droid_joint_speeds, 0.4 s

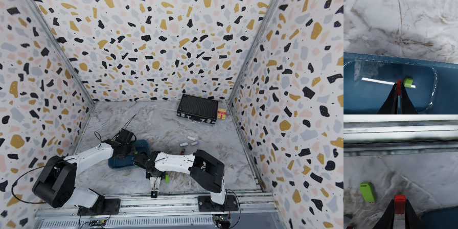R joints 67 109 73 -53 0 -110, 134 15 35, 2 2 -100, 5 100 2, 16. L joints -26 86 45 -28 -6 -44, 291 183 45, 38 -6 -92, 28 -94 18, 7. Camera -102 -52 880, 63 -3 -78, -3 -100 1

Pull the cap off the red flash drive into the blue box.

[-0.01, 0.00, -0.02, -0.02, -0.02, 0.00, 1.00, 0.01, 0.00, 0.01, 0.00, 0.01, 0.00, 1.00]
